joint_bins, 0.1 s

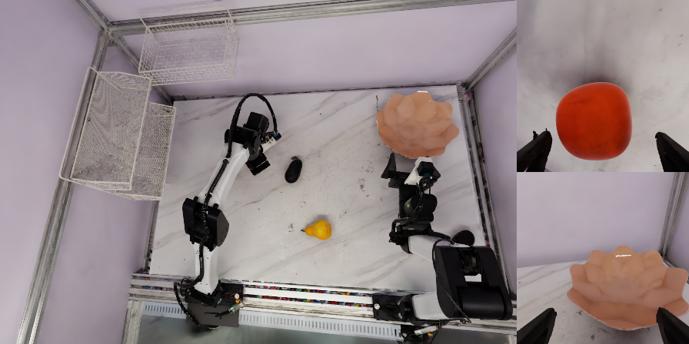R joints 2 103 27 71 8 5, 435 -309 124, 99 -11 -10, -11 -99 -6, 93. L joints -18 134 121 -72 -11 37, 465 191 67, 13 16 -98, -80 -57 -20, 93. Camera 146 -1 977, 27 17 -95, 5 -99 -16

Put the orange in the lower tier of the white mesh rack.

128 128 128 128 128 128 255 128 129 125 133 128 129 255
